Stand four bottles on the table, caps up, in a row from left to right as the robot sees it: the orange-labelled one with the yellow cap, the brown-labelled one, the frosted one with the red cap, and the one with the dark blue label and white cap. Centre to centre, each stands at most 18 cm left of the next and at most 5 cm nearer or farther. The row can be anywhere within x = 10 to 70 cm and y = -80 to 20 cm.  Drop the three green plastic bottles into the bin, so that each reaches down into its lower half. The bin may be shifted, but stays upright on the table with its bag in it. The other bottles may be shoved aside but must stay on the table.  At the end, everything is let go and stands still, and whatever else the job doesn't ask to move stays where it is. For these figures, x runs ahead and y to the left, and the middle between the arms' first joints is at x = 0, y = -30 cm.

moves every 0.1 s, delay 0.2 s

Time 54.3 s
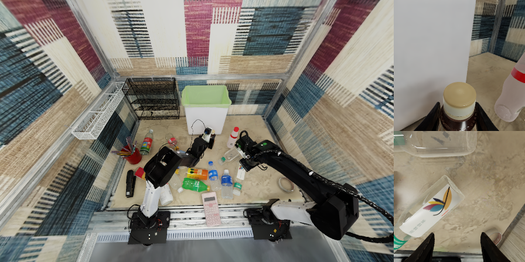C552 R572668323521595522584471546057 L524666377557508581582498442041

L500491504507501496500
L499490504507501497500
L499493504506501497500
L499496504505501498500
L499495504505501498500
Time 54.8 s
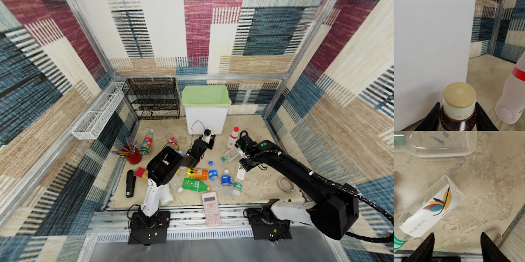C552 R572668323521595522584471546057 L524668378558504582582498442041

L499495504504501499500
L499494504504501499500
L499494504503501499500
L499495503503501499500
L499495504503501499500
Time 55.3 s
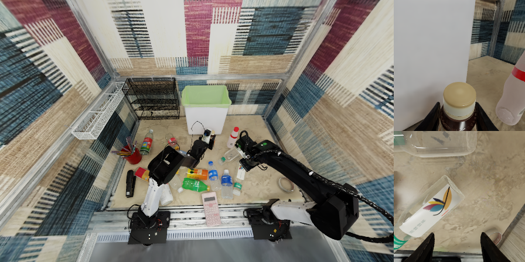C552 R572668323521595522584471546057 L524668378558502582582498442041

L499495503503501500500
L500495503
L500495502
L500495502
L501496502
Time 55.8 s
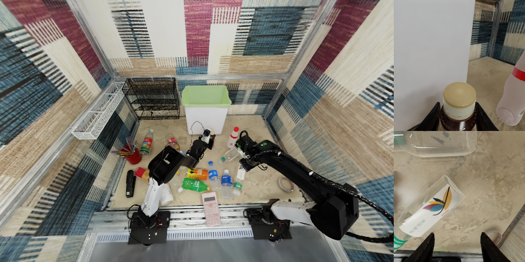C552 R572668323521595522584471546057 L524668378559501581581499441041

L501496502
L501496502
L500496501
L500496501
L500497500
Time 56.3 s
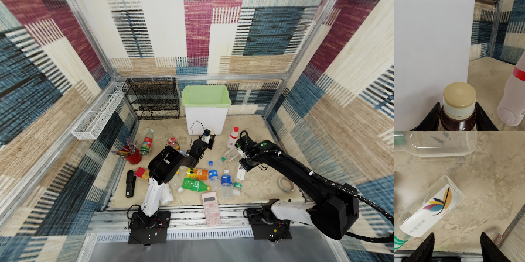C552 R572668323521595522584471546057 L524667378559501581581500441041

L500497500
L500497500
L500497500
L500497500
L500497500
L500498500
L501498500
L500498500
L500498500
hold
hold
L500499500500500499534
L500499500500500499534
L500498500500500499521
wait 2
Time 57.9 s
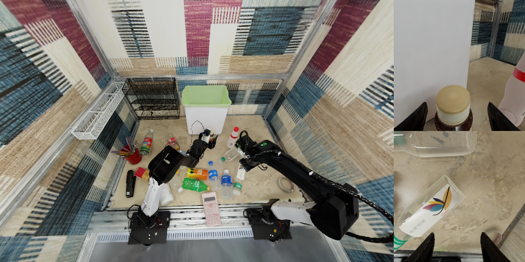C552 R572668323522595522584471546057 L524667379559500581581500441073

hold
R489502499498506505500 L493493489
R478504498496513509500 L485488478
R468505498494519514500 L479486468500501503500
R462505499494523517500 L479479464500503506500
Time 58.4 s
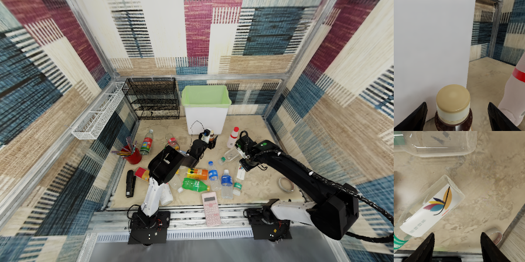C552 R572669322521595521585471545057 L523668377559501581581499441074

R460503499494525518500 L483480465500506512513
R459503498493526519500 L486491464498508519513
R458503498493527519500 L489506462495510526508
R458503497492527519500 L489519461492511530500
R457502498492527519500 L489527458490511532500
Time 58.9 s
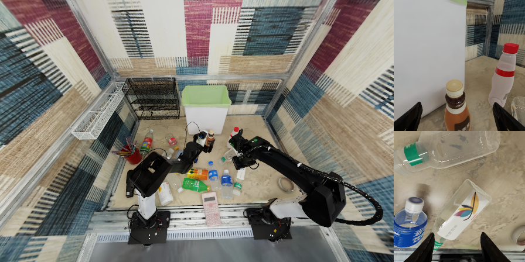C552 R560671321510599510596488524057 L516657365561505579578506438086

R456501500492527520500 L489531456490512532500
R466500502495520515500 L489533453489512533500
R476499503497513511500 L489535451489513533500
R484497504498508507500 L489535448489514533500
R488497505499505506500 L487535449489514533500
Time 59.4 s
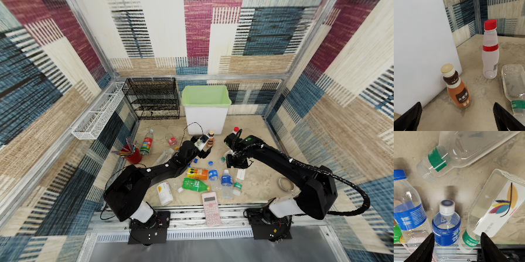C552 R549673319495600501600505497057 L512657353564528572567526430087

R489497505499503505500 L486534451490513532500
R491498505500502504500 L486530456491512529500
R492498504500502503500 L487523463493510525500
R495499503 L489515475495507518500
R498500501 L491510480496505514500
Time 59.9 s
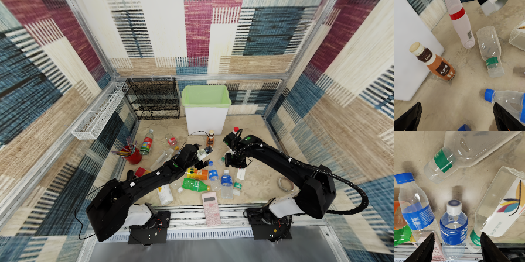C552 R546672320492600501599508492057 L509664337561554558545537419087

R499500501 L492508482497505512500
L493506482498505511500
L494504482498505510500
L494503484498504510500
L495502485498504509500
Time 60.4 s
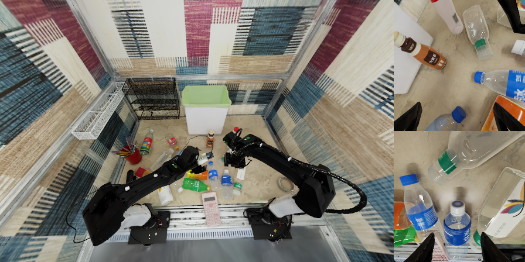C552 R545672321490600501599510491057 L507667331555565552535539415087

L495502485499504509500
L495503486499504508500
L495502489499503506500
L496501492499502504500
L497500494500502503500
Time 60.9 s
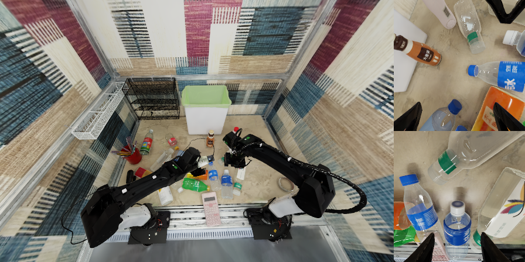C552 R545672321490600501599510491057 L506668328552570549529540413087

L498498495500502503500
L498498495500502502500
L499498495
L499499495
L500500496
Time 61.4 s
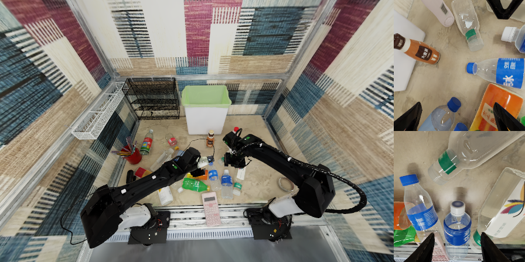C552 R545672321490600501599510491057 L505668327551571549528540413087

L500501498
hold
hold
hold
R498513498500499500500 L496501488499503507500
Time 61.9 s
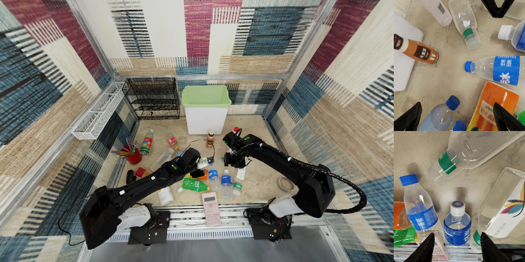C552 R545672321490600501599510491057 L505668326550572548526540412087

R496526497 L491503476497507515500
R495538496500498500500 L487505466496510521500
R495545495 L482509462495511524500
R494542499 L478514461494511526500
R494537502 L475516461493510528500
R495524503 L478513473495507521500
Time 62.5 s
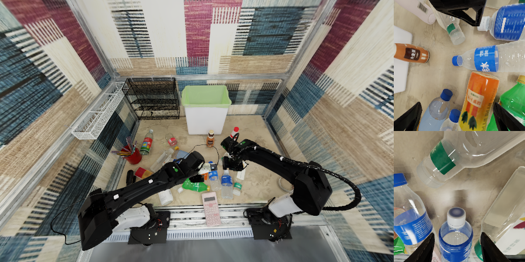C552 R544682319491600499599509493057 L504667316543580541509542410087

R496518503 L479512476495506520500
R497515501 L479513477495505520500
R499516498 L482512476495506519500
R501515496 L486512483496504515500
R501512496 L485513486496503514500
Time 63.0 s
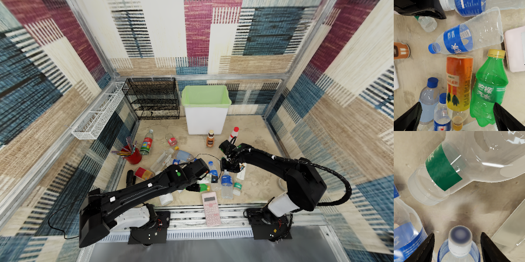C552 R542690321490599502599511493057 L500668305528590534489538408087

R501510496 L486512488497502514500
R502510495 L488510488497503513500
R503510494 L489510489497502512500
R503510494 L488510489497502511500
R503510494 L489510489497502511500
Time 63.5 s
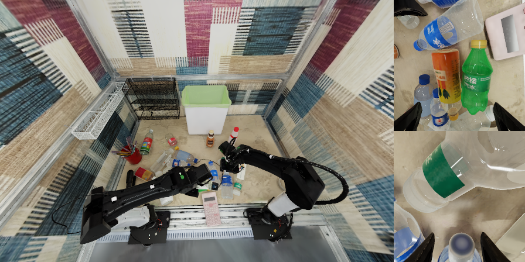C552 R542692321489599502599511493057 L497669300519593530480534408087

R503510494 L489510489497502511500
R503509494 L491509492497501509500
R503508494 L491509495498500508500
R503507494 L492508498498499506500
R503507494 L493508498498499505500
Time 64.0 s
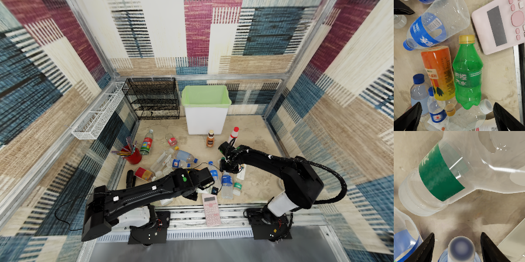C552 R542693321489599502599511493057 L496670297513595528473531409087

R503507494 L494507498498499505500
R503506494 L494507498498499505500
R502503497 L495506499499499504500
L496504499
L498502500
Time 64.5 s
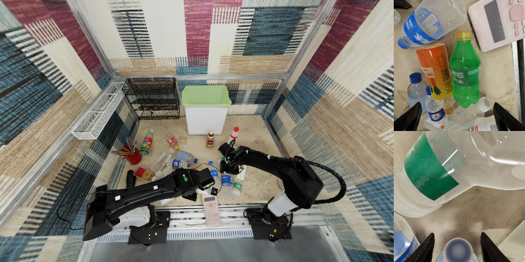C552 R542695320490599501599510493057 L494671296510596527472529408087

L499502500
hold
L499502499
hold
hold
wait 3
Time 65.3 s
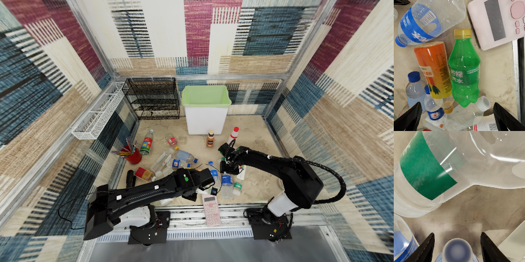C552 R542695320490599501599510493057 L494672296509596527473529408087

hold
hold
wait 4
R500500500500500500460
R500500500500500500460
R500500500500500500464
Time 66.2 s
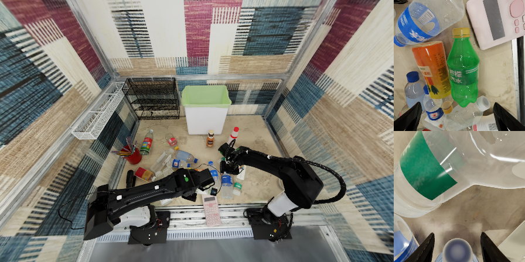C552 R542695320490599501599510493047 L494672296508596527473528408087

R500500500500500500473
R500500500500500500473
R500500500500500500473
R502477499
R504454499
R504432500
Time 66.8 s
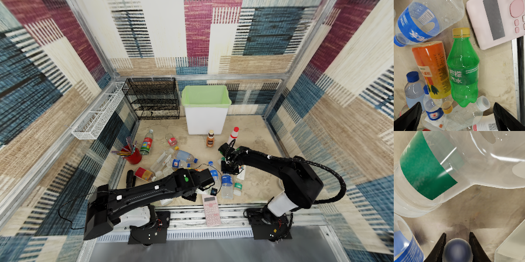C552 R542695320490599501599510493029 L494672296508596527473528408087

R505420501
R514433505508499500490
R523452507513499498490
R531467514517499495490
R532471523521499495490
